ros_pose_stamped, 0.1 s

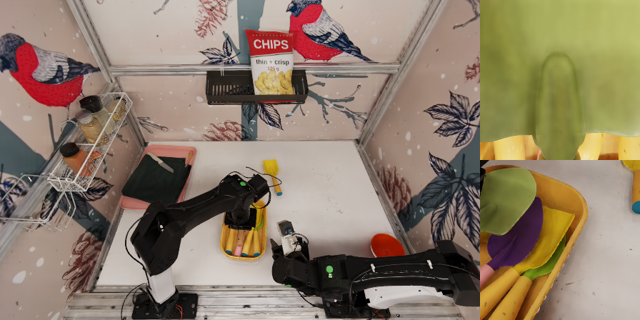R 160 -63 147, 82 27 -51, 33 -94 4, 45. L 222 60 102, 0 -2 -100, -11 -99 2, 23. Camera -130 61 874, 65 0 -76, 0 -100 -1
right_pose: {position: {x: 0.1604, y: -0.0635, z: 0.1466}, orientation: {x: -0.855, y: -0.156, z: -0.491, w: 0.066}}
right_gripper: {position: 0.0452}
left_pose: {position: {x: 0.2222, y: 0.0601, z: 0.1017}, orientation: {x: 0.998, y: -0.055, z: 0.003, w: 0.008}}
left_gripper: {position: 0.0230}

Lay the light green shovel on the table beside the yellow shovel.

right_pose: {position: {x: 0.1569, y: -0.0341, z: 0.1567}, orientation: {x: -0.851, y: -0.125, z: -0.505, w: 0.068}}
right_gripper: {position: 0.0463}
left_pose: {position: {x: 0.2423, y: 0.0314, z: 0.1214}, orientation: {x: 0.997, y: 0.069, z: 0.016, w: -0.004}}
left_gripper: {position: 0.0000}
